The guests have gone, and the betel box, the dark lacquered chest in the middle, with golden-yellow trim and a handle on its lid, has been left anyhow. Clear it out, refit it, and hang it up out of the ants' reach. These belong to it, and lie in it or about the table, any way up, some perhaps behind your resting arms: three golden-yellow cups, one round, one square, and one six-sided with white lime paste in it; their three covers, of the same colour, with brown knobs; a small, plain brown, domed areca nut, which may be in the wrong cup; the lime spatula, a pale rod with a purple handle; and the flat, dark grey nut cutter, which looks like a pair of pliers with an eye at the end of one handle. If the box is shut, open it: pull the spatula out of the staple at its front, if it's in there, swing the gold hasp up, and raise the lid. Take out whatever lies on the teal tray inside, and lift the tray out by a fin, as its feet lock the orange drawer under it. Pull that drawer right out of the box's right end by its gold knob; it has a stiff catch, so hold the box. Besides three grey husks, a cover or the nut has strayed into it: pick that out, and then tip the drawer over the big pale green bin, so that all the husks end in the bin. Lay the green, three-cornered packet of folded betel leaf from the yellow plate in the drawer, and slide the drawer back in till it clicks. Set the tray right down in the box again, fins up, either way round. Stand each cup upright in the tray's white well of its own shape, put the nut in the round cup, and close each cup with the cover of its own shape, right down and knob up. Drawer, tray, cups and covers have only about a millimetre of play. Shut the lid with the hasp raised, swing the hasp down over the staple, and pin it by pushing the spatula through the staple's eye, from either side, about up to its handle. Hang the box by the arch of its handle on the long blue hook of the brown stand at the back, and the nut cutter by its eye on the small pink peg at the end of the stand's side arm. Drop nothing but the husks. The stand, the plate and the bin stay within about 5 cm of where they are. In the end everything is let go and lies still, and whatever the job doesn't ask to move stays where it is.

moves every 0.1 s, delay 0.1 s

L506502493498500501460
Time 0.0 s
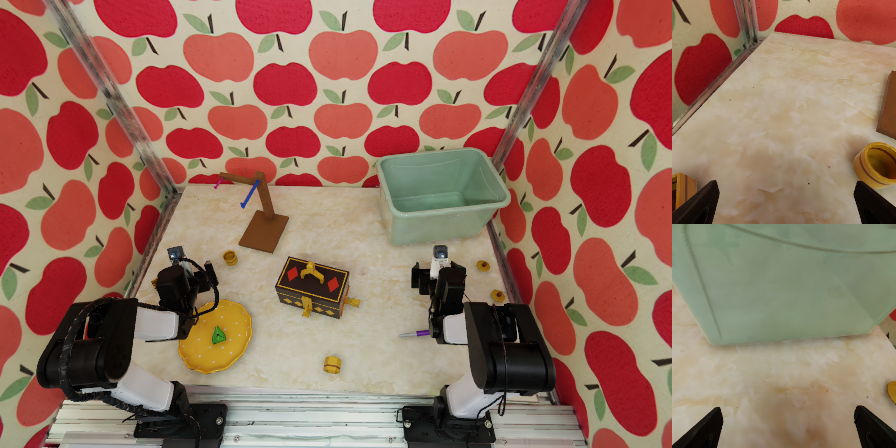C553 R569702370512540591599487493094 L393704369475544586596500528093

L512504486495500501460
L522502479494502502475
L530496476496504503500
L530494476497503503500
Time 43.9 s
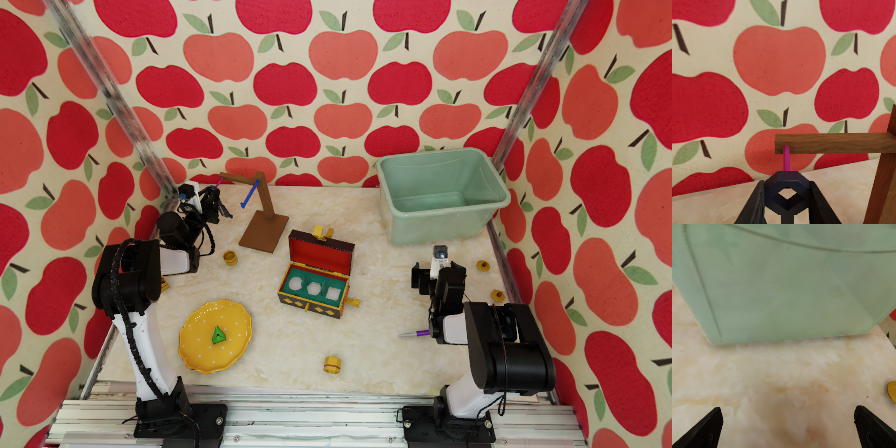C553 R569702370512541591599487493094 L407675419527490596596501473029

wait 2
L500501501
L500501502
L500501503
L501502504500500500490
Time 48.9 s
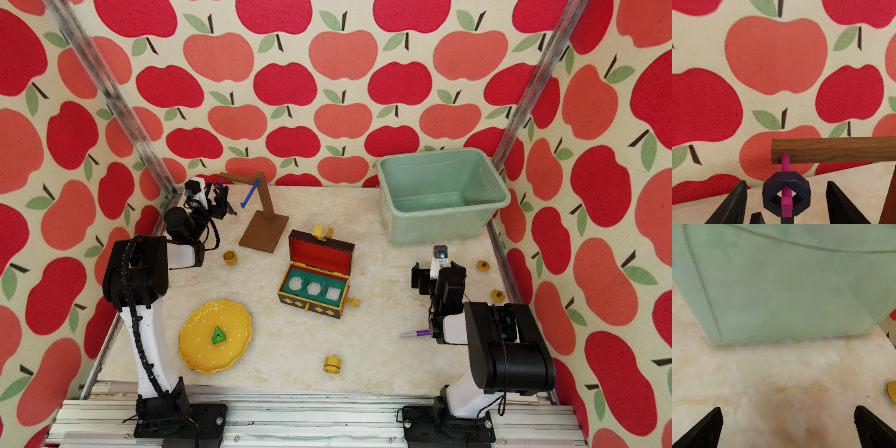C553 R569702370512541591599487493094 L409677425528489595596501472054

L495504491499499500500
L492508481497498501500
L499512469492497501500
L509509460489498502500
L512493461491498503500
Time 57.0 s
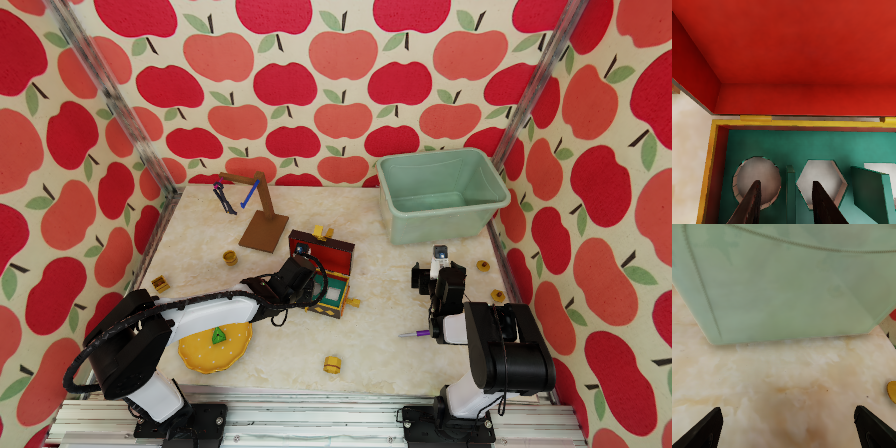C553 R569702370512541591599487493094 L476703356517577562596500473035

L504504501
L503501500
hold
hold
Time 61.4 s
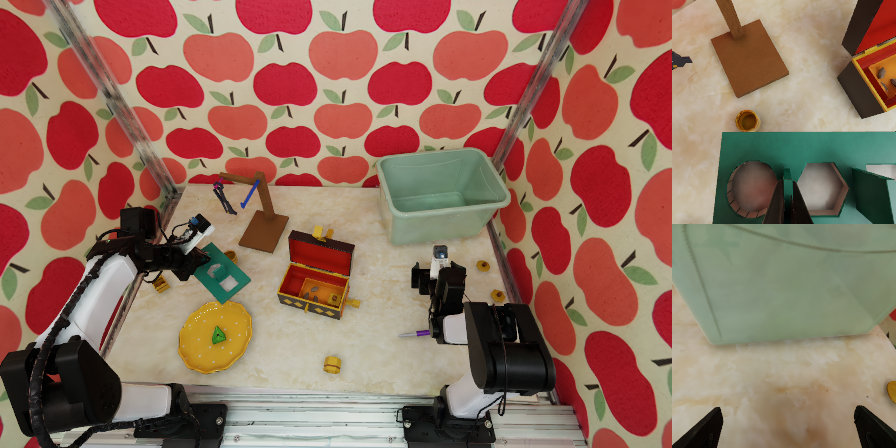C553 R569702370512541591599487493094 L416678360541580545574500433004

L487507510503515496496
L482511514502515495496
L487509508502511495496
L490511507501512495496
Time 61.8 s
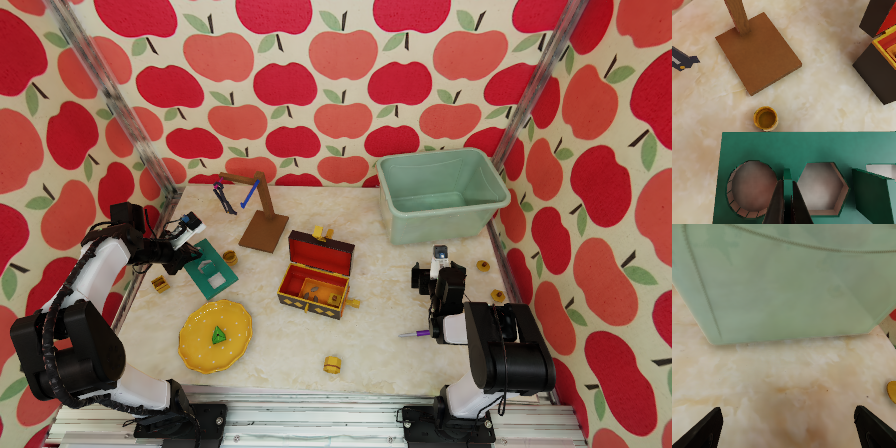C553 R569702370512541591599487493094 L407683366544580541567501426004

L492512508501512495496
L486517514501513494496
L491514507500510494496
L492515505499509494496
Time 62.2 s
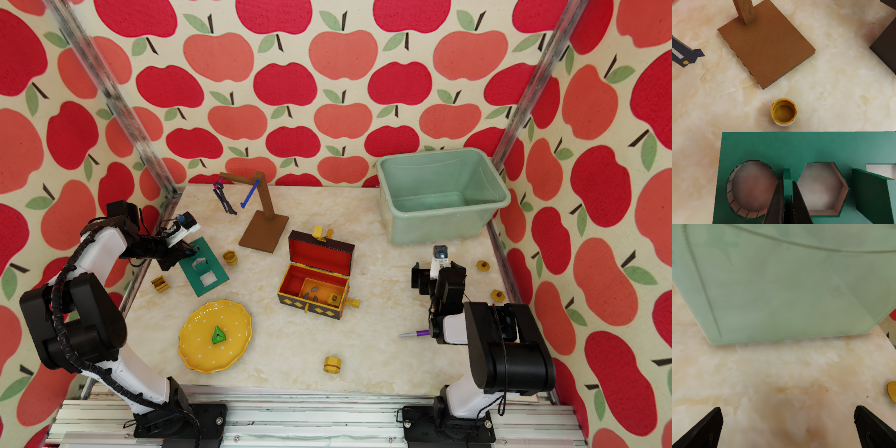C553 R569702370512541591599487493094 L400690371547580538561502421004

L493514507500510494496
L489518513500510494496
L492516508499508494496
L493516507499507494496
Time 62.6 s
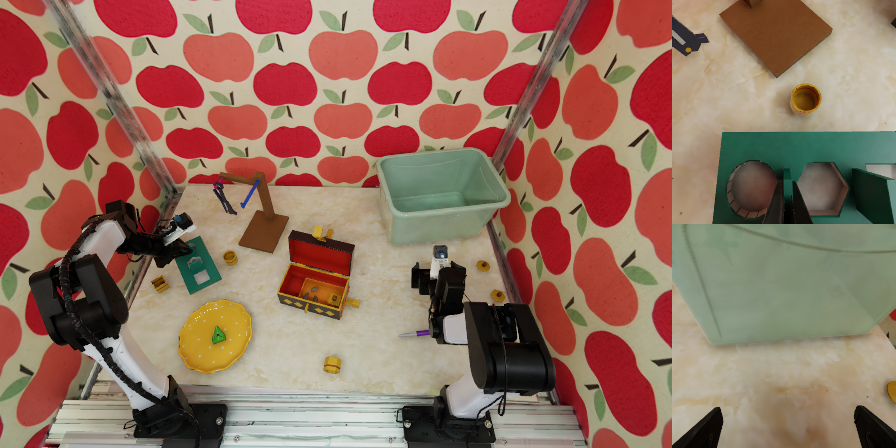C553 R569702370512541591599487493094 L393697377548580534555502417004

L495512509501507494496
L494511512502506495496
L495512509501505494496
L501507502500504494496
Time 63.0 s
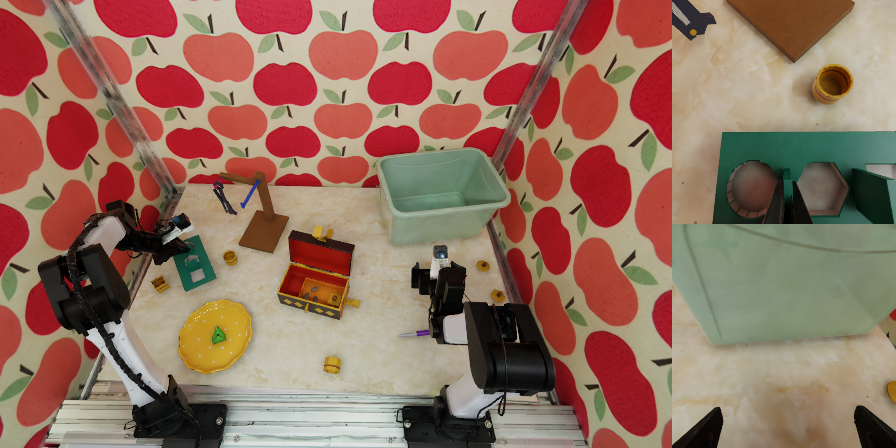C553 R569702370512541591599487493094 L388703382549581533551504414004

L503505500500503494496
L506505498500503493496
L505506499500502493496
L504507499499502493496
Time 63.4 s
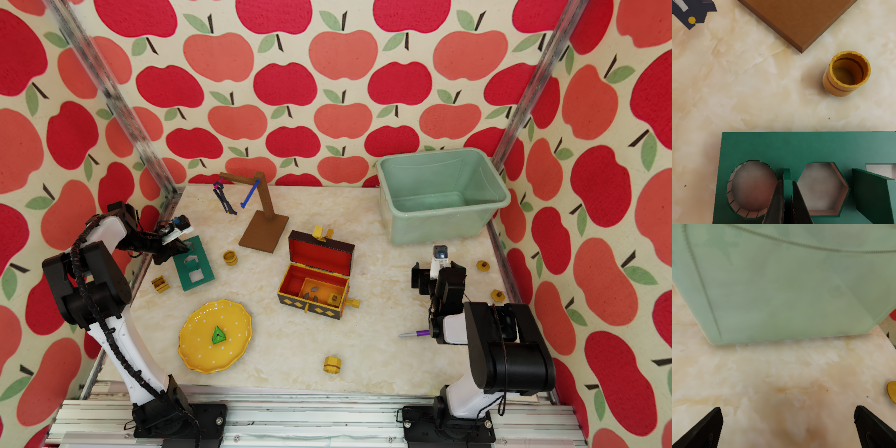C553 R569702370512541591599487493094 L386707384549581532549505413004

L505506499499502493496
L506501498500502493496
L509501495499501492496
L510502492498501492496
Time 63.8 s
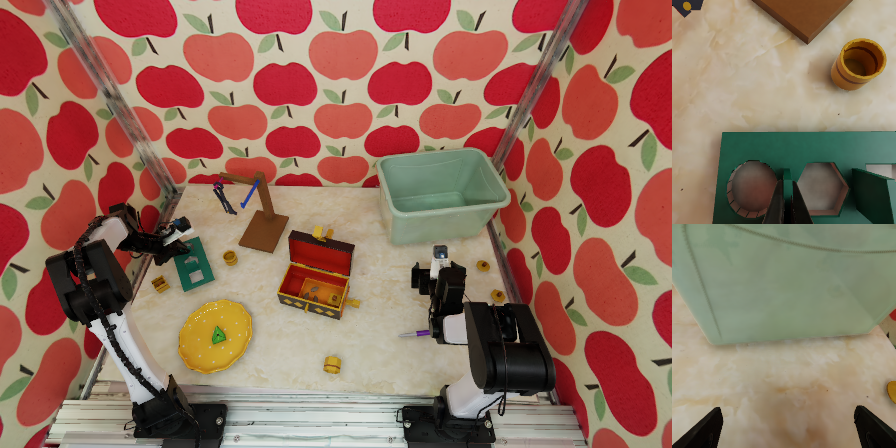C553 R569702370512541591599487493094 L385709385549581532549505413004

L511504491497501492496
L511504490497501492496
L511504490497501491496
L511504491497501491496
L511504491497501492496
L511504491497501492496
L511504491497501492496
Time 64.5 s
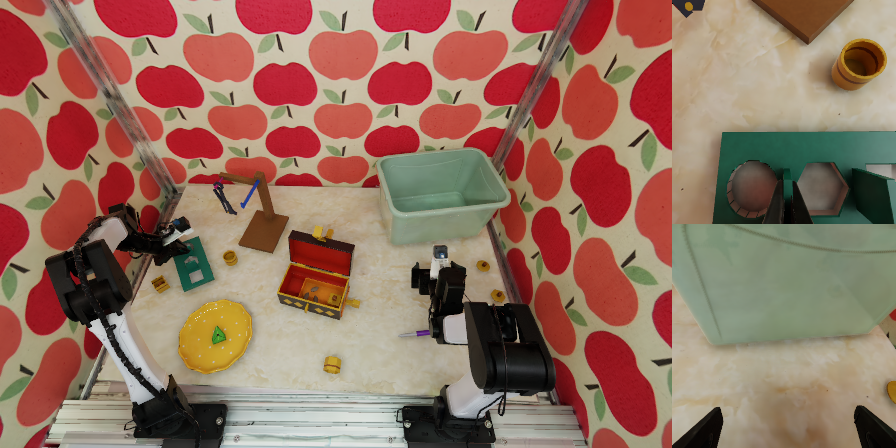C553 R569702370512541591599487493094 L385709385550580532549505413004

L511503491497501493496
L509503491496501494496
L507502492497500496496
L504501495498500498496
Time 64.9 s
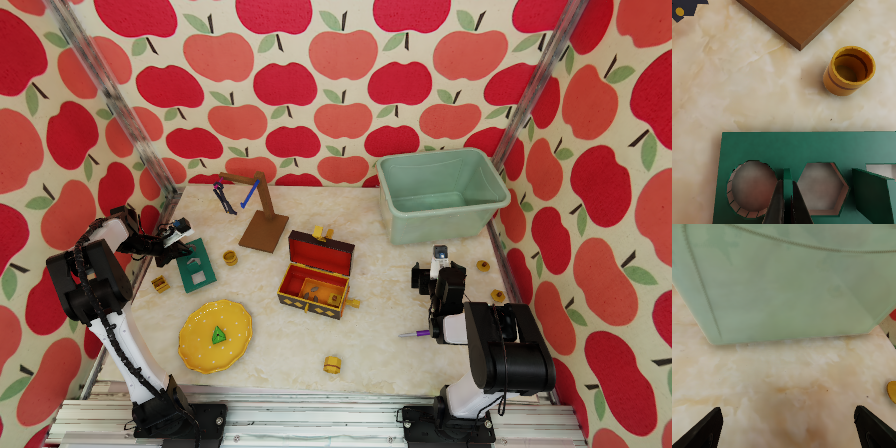C553 R569702370512541591599487493094 L387710384554578531548501412004

L502500497
hold
hold
R491504496497494500460 L499499499500500501527
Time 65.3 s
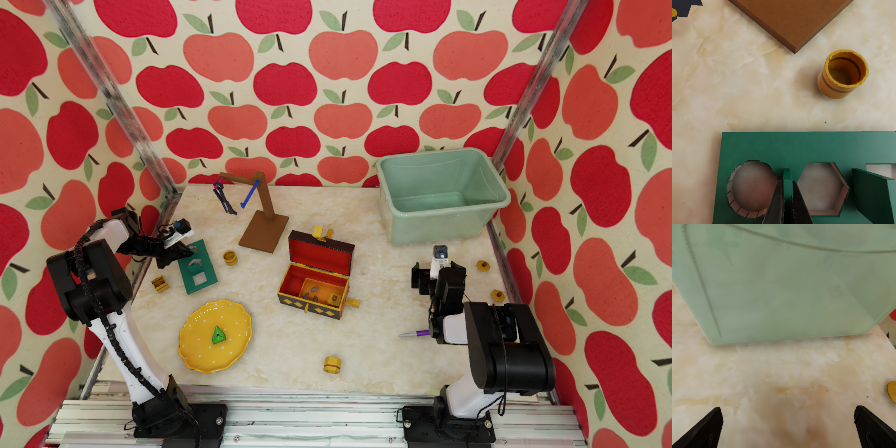C553 R569702370512541591599487493094 L388710383556577530548500412004

R483508492494488500460 L499499499500500501527
R473508486492481500462 L499499500500500501520
R466505481491475500484 L498497502
R461505477490472500491 L497488503500499501500
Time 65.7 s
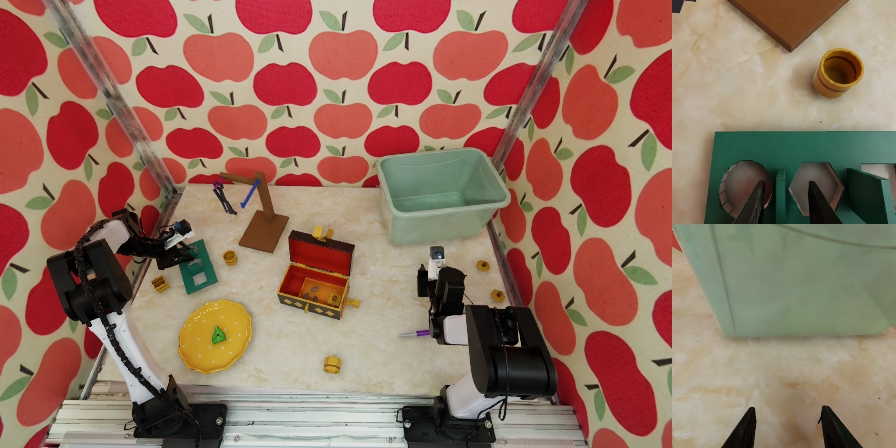C553 R565702368503544590599486503043 L388711382556577529548498412030

R459507474489470499500 L497479503
R460511472488470499500 L501466506502494503500
R461512471488470499500 L506455509504491504500
R469510477490476500500 L506458508504491504500
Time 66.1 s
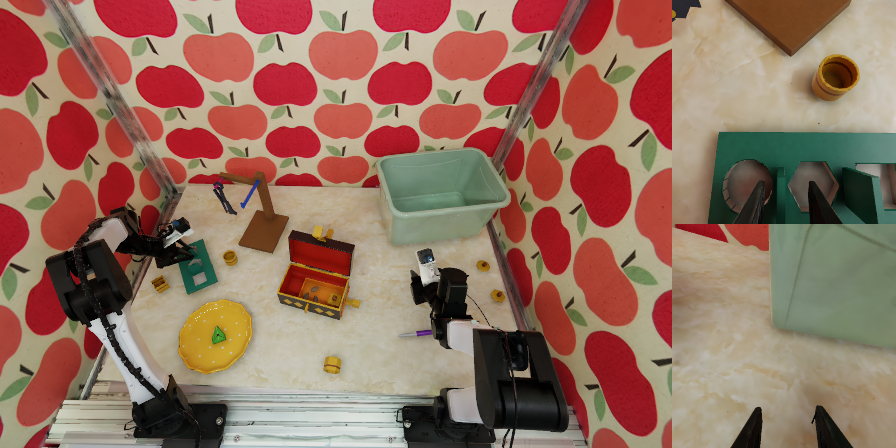C553 R554702362479550584594487532039 L388706382555577530551497414030

R472506480492478500500 L516462507505488504500
R473502483494479501500 L525473505504484503500
R473498485495479501500 L531479502503482502500
R472497485496479501500 L532480505505481502500
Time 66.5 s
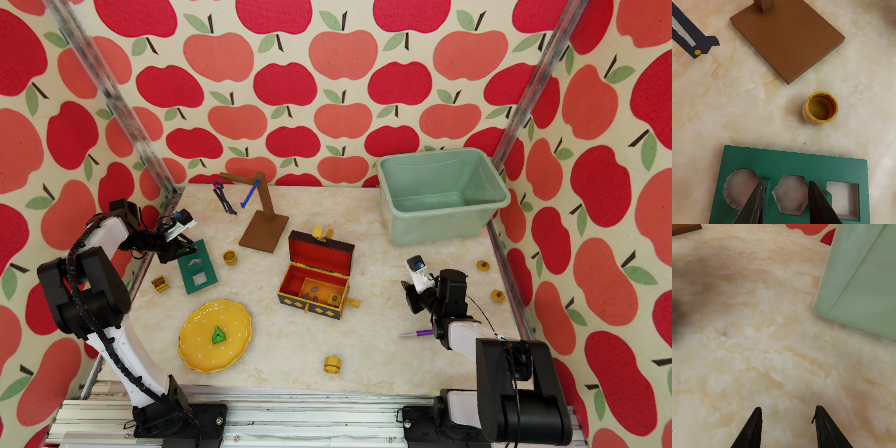C553 R548704358466556576588489547039 L396698381552577536558498419030

R473498485496480501500 L530481508506479502500
R473499484496480501500 L530486506506478502500
R477498487497483501500 L518488510506482503500
R478499487497483501500 L517489510506482503500
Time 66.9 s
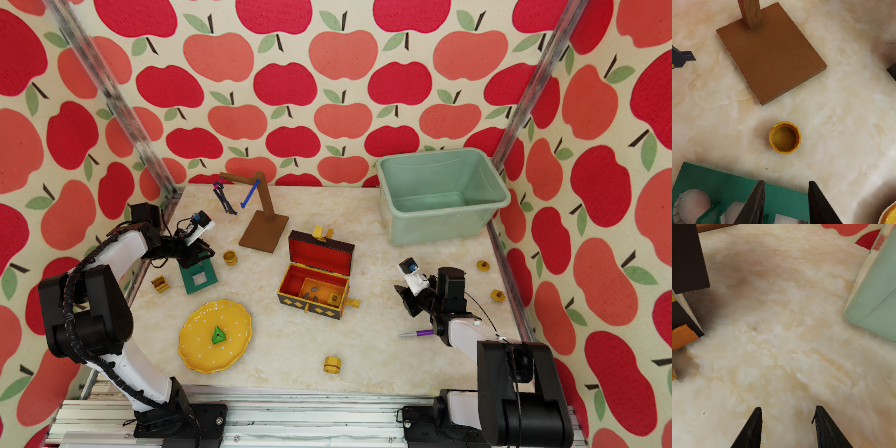C553 R542704354454558567578491562039 L412696376547578542570496429030

R477501486496482501500 L519490509506481504500
R474502485496481501500 L525492501505479504500
R478503486495484502500 L520489505506483504500
R478507484494484502500 L519485509508482503500
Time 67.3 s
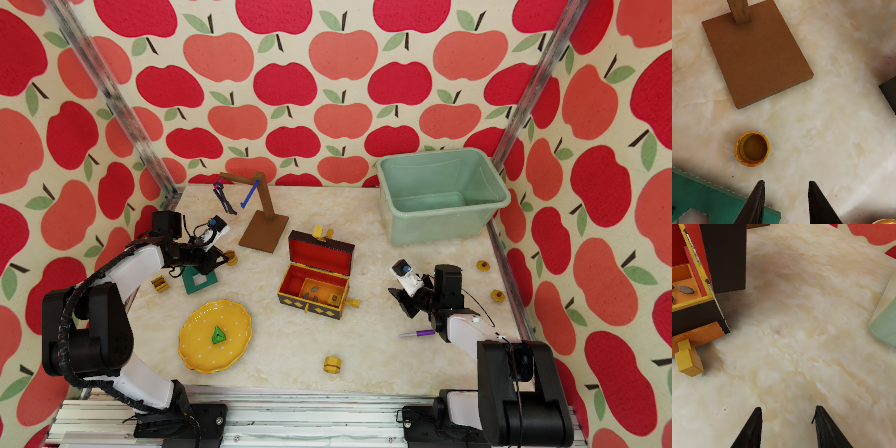C553 R537704353447559561570490570039 L421697372541580544577496436030

R478509483493483502500 L521484512509481502500
R475509482493481502500 L527486508509480501500
R479507484494484502500 L524484509509483501500
R479507483494484502500 L523483511510482500500
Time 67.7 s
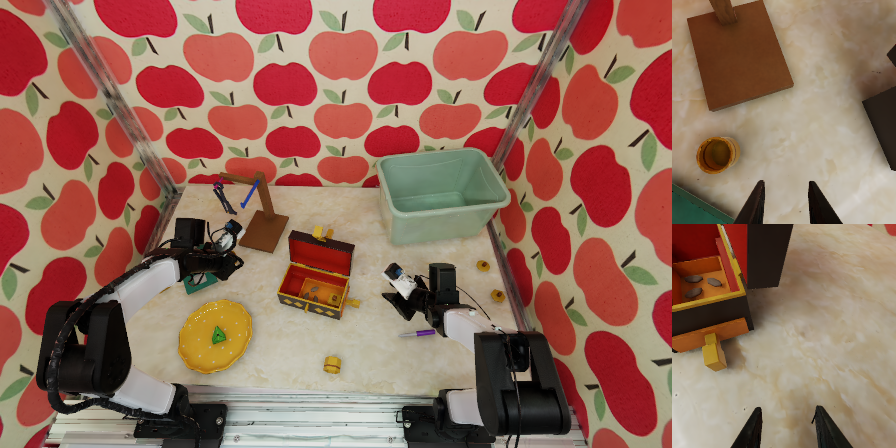C553 R533706350440561552561492579039 L431698369534581548583497445030

R478507482493483502500 L524482511510480500500
R476508480492481502500 L529483508510478500500
R480507482493484502500 L523482510510482499500
R480507481493485502500 L522483511511481498500
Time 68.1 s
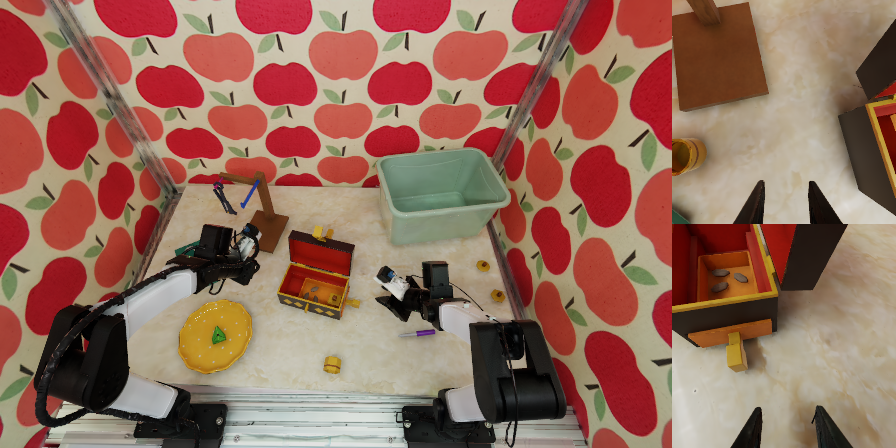C553 R528708348435563542550494586039 L443698365528581551588498453030

R480508482492485502500 L523485511511480498500
R479507483492484502500 L527487510511480498500
R482506484492486502500 L526487509511483498500
R486505485494489502500 L517491512509485498500
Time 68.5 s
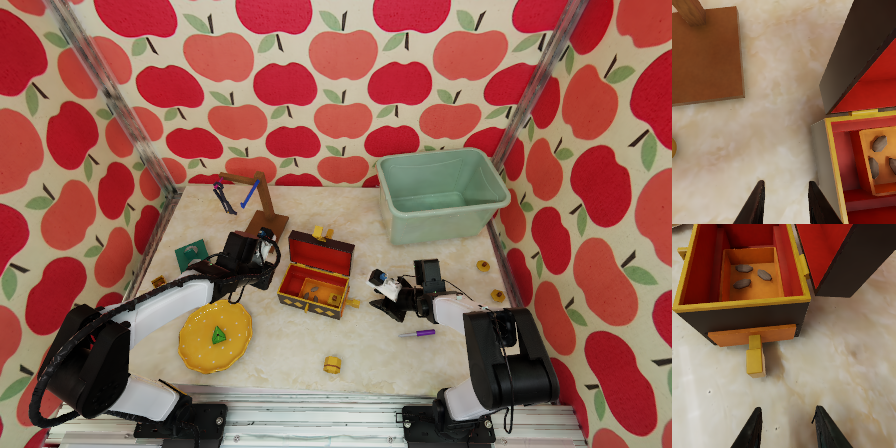C553 R523710346431565532538496592039 L455697362523580555593499463030

R488503486494491503500 L511495513508487499500
R490503488494493503500 L510497513507490499500
R490502490495494503500 L511495513507492499500
R491501490495494503500 L512492513508494498500
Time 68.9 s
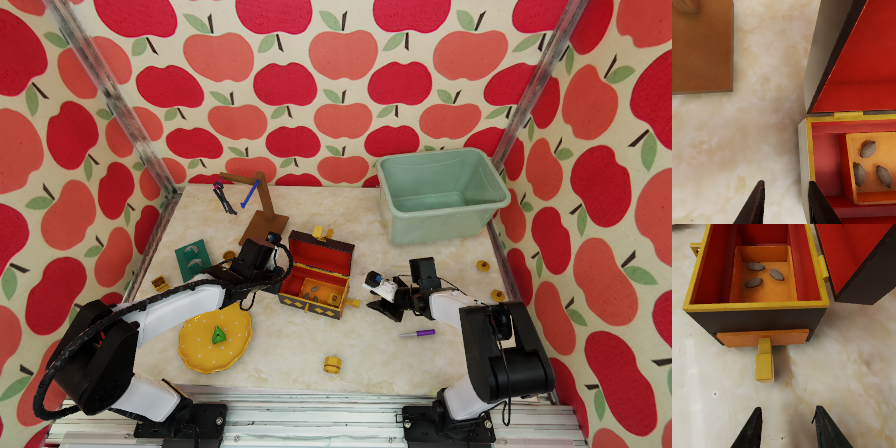C553 R521711346430566528534496594039 L458700360519581555595499469030

R491501490495494503500 L510491515508495498500
R492501491495495503500 L509490516508495498500
R492501490494495503500 L509490515508495498500
R492501490494495503500 L510490515508495498500
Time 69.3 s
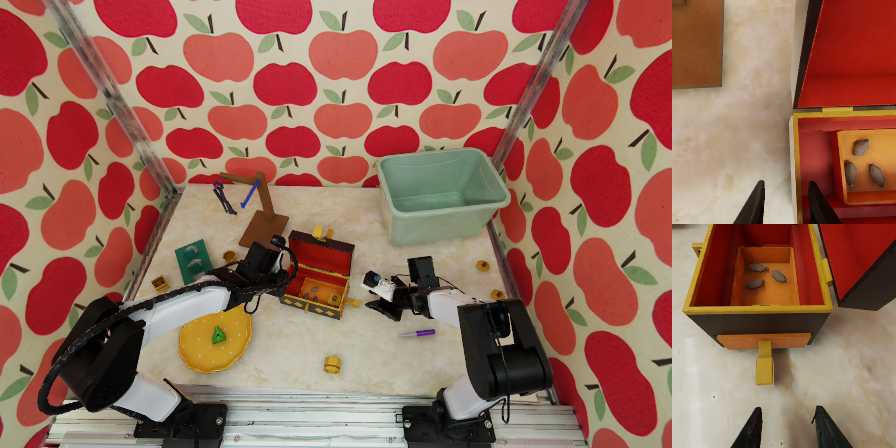C553 R520711346430566528533495594039 L460702359519582555595499469030

R492501490494495503500 L510489515508495498500
R493501489494496503500 L507488517509495499500
R494502488494496503500 L505487518509495499500
R494502489494496503500 L504485519509495498500
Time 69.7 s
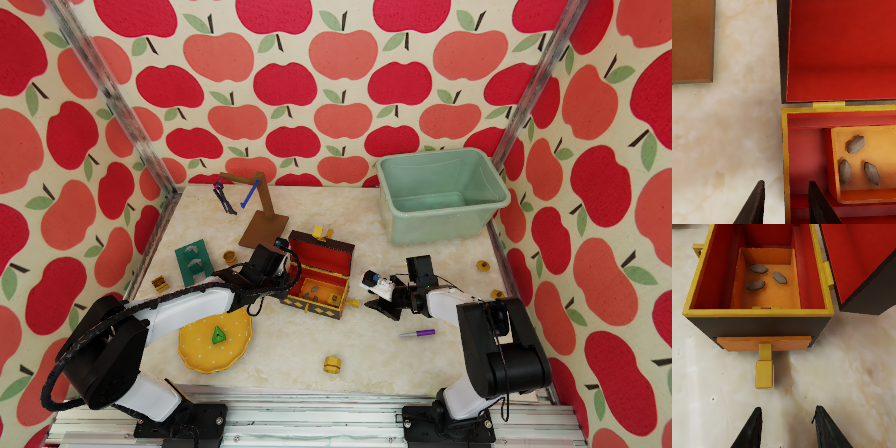C553 R520711346430566527532495595039 L462703358518582554595499469030

R495502489494496503500 L504485519509495498500
R495501490495497503500 L504485519509496498500
R497500493496498502500 L504485519509496498500
R498500496 L505486517509496498500
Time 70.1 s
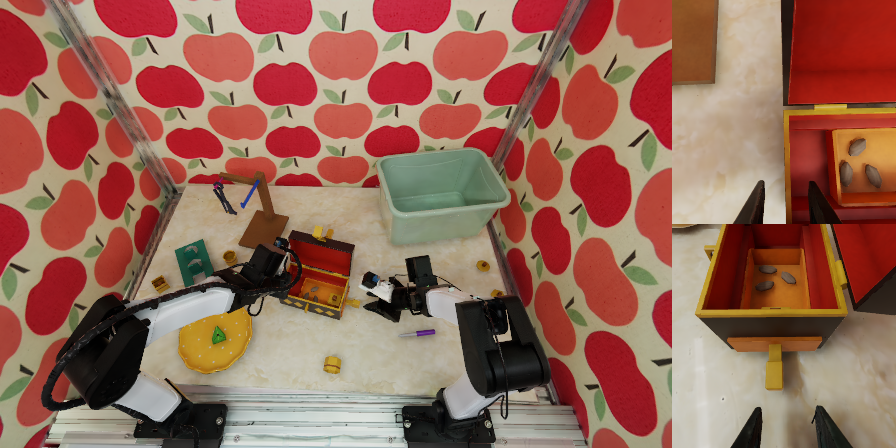C553 R519711344428566523529499596039 L462703359518581555595499470030

R499500498 L504488513507497498500
L502493508504498499500
L501497504
hold
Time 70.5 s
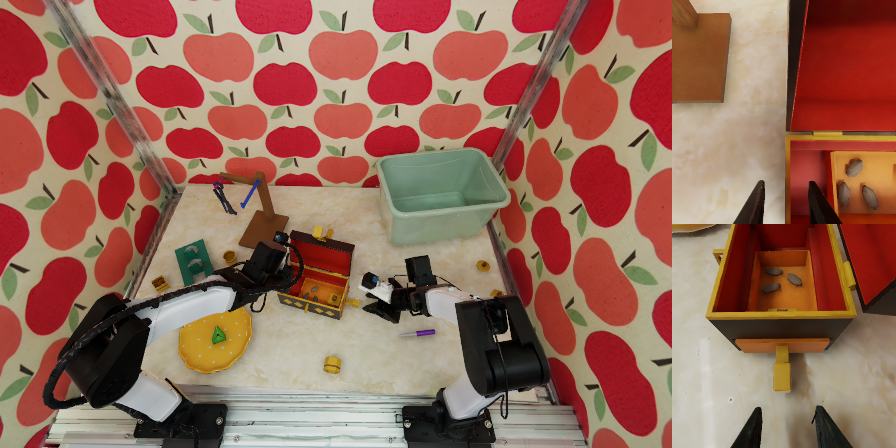C553 R518711343427565521529501596039 L463699362517577561596500473030

hold
L500501498
hold
L500501498
L500501498
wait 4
R494501504503501499500 L501504499500501500500
R488502507505503499500 L503507500
R484505508505503499500 L503512500
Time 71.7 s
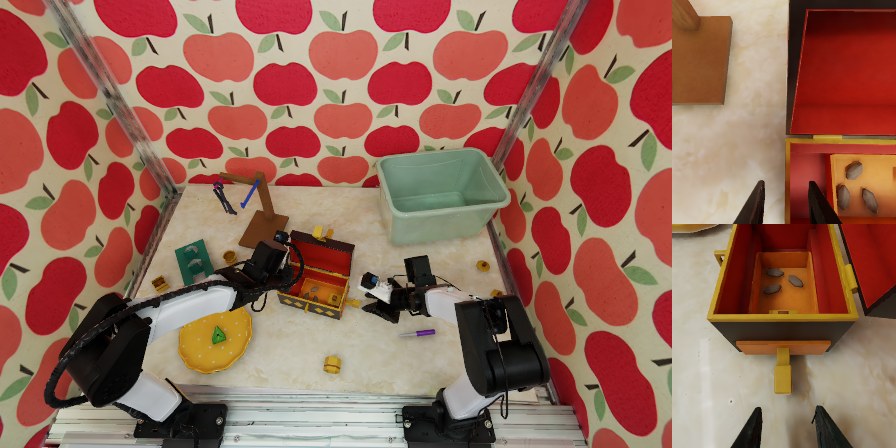C553 R516710344427564521527499596039 L463699363517577561596500473030

R488509508503504499500 L502516499499501500500
R493512507501505499500 L500516499
R496512506501505499500 L499515498
R499509504501504499500 L498513497
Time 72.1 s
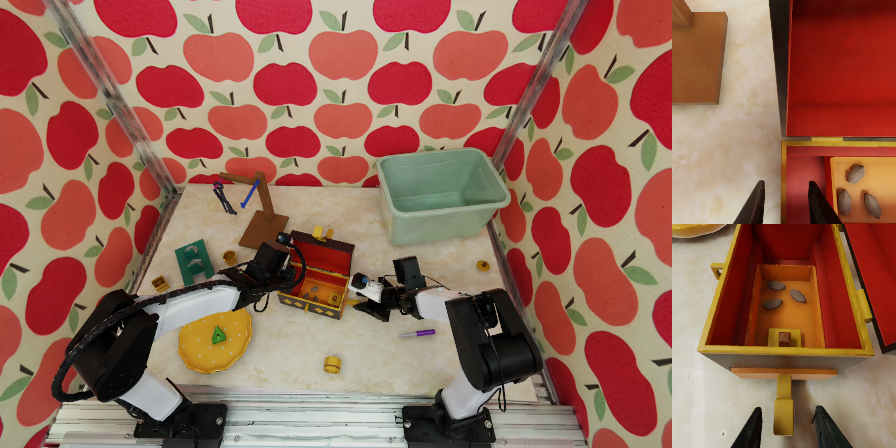C553 R511712345426564523527497596039 L464702363517577561596500473030

R500508502500504498500 L498513496
R501509500498504498500 L498513496
R500511498497503498500 L497514495498501500500
R500513497497503498500 L497515495
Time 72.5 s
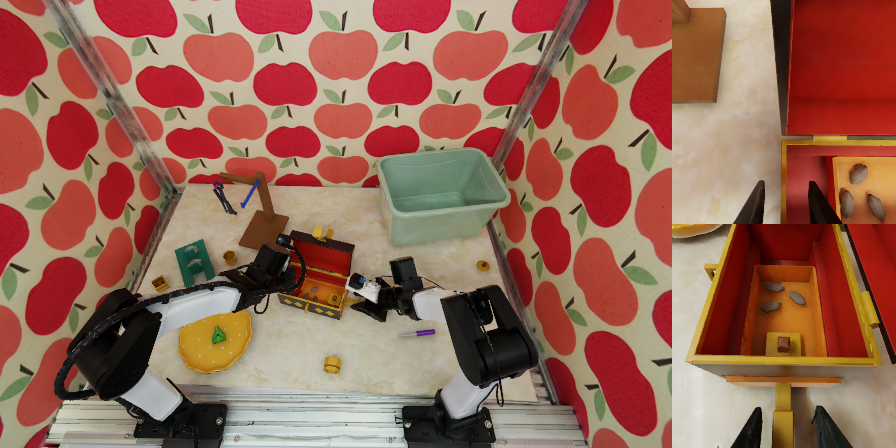C553 R510713345426563523527497596039 L464703363517577561596500473030

R502510498498503498500 L497513496
R503506499499503498500 L498511496
R504505500500503498500 L498510496
R504505500500503498500 L498509496
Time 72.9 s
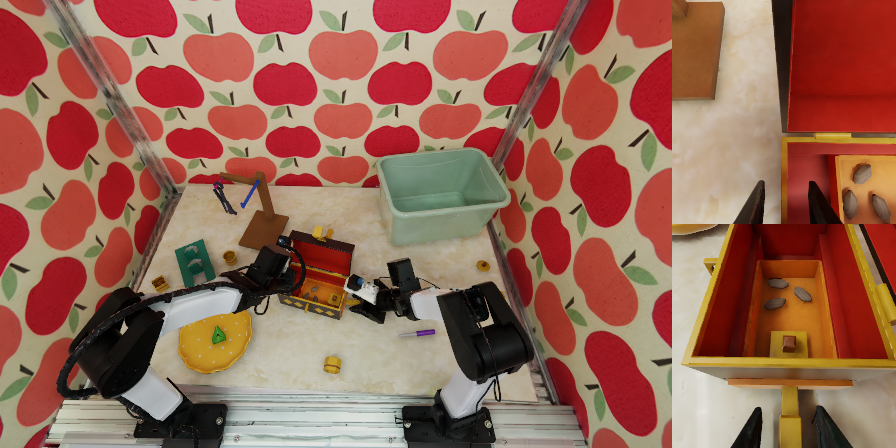C553 R509715345426564521527499596039 L464704363517577561596500473030

R504505500500503498500 L498509496
R504505500500503498500 L498509496
R504504500500503498500 L499508496
R503503500 L500505498
hold
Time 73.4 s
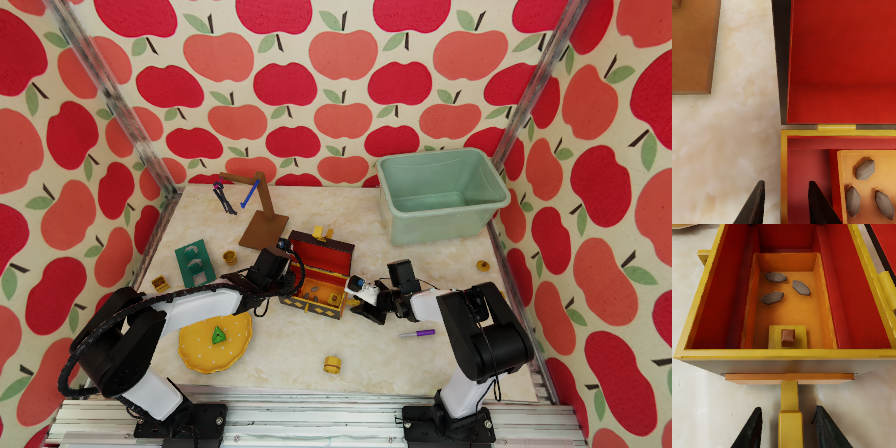C553 R510716344428565522529499596039 L463707362518578560596500472030

hold
R499498501
R499498500
hold
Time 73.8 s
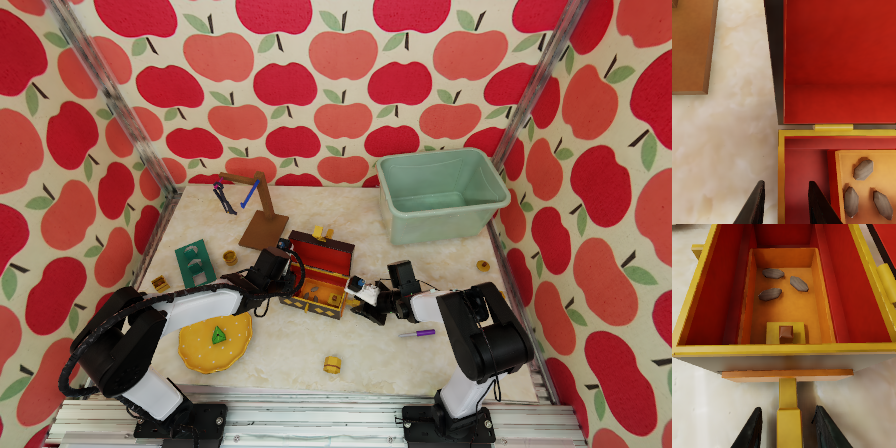C553 R510717345428566523530499595039 L464707362518578560596499472030

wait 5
R498498501
R496497501
R496497501
R497497502
R499497504
R499497504
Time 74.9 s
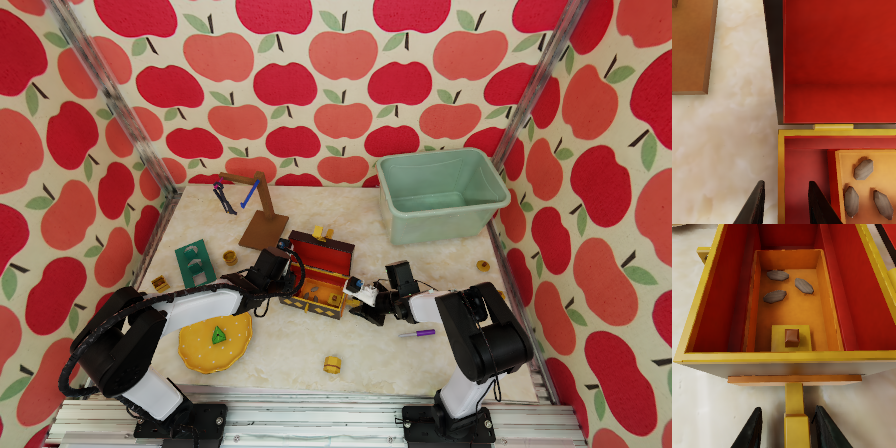C553 R509717344428566522529500596039 L464707362518578560596499471030

R499497504
R499497504
R499497504
R499497503
R499497503
R499498502
R500498502
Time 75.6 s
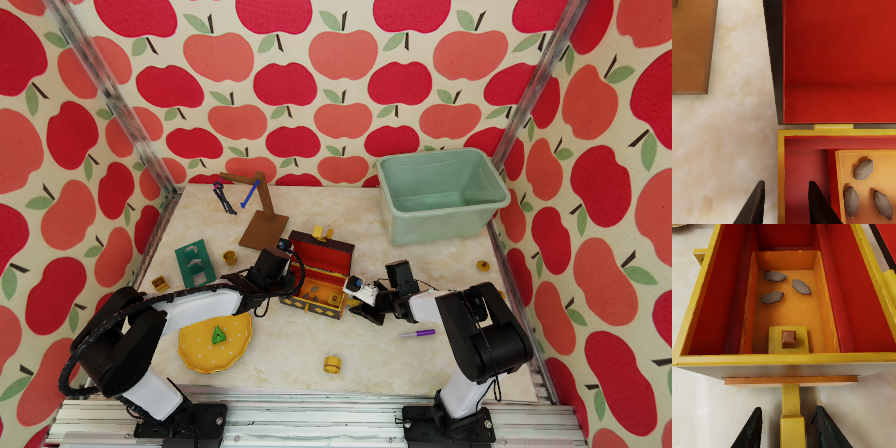C553 R509716345428566523530499595039 L464707362518578560596499471030

hold
hold
hold
hold
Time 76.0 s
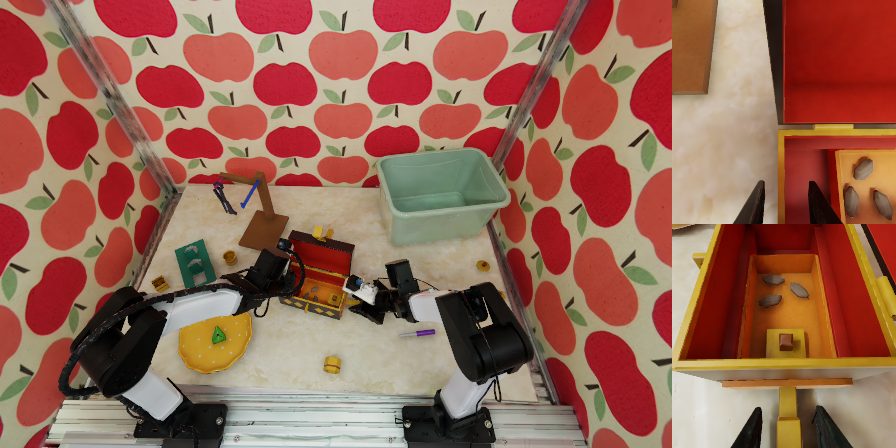C553 R509716345428565523530499595039 L464707362518578560596499471030

hold
R500501499499500500462 L499500500500500501469
R500501499499500500462 L499500500500500501469
R500501499499500500483 L499500500500500501488
R500501499499500500487
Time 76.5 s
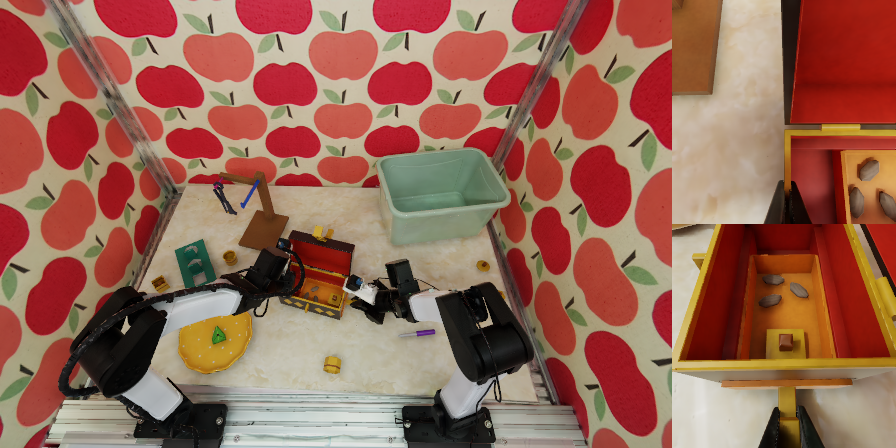C553 R509716345428565524530499595014 L463707362517578560596501472003

R500501499499500500487
R500501499499500500487
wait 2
R502501496499499500490
R504502493498498500490
R510502490498497500490
R515502485497496501490
R525503480497496500490
R534504476497496500490
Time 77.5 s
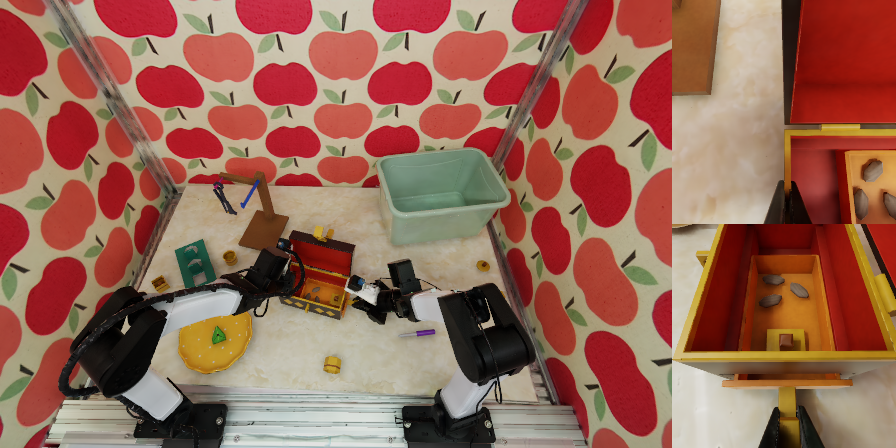C553 R511715344428566522529499596014 L463707362518578560596500472004

R539505472497495500490
R540505469497495501490
R540504469497495501490
R538503469497495502490
